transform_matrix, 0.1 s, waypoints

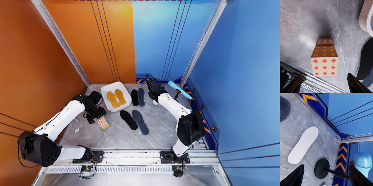R 462 -210 224, 77 -31 -56, 26 -64 72, 75. L 230 247 150, 0 -1 -100, 65 -76 0, 80. Camera -61 -64 788, 65 0 -76, 0 -100 -1
right matrix: 0.583 0.264 0.768 0.462 0.702 -0.640 -0.313 -0.210 0.409 0.722 -0.559 0.224; gripper: 0.075
left matrix: 0.763 0.647 -0.001 0.230 0.647 -0.763 -0.007 0.247 -0.005 0.005 -1.000 0.150; gripper: 0.080

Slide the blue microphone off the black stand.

right matrix: 0.615 0.234 0.753 0.462 0.729 -0.531 -0.431 -0.280 0.299 0.814 -0.497 0.234
left matrix: 0.762 0.648 0.001 0.229 0.648 -0.762 -0.007 0.247 -0.004 0.006 -1.000 0.151
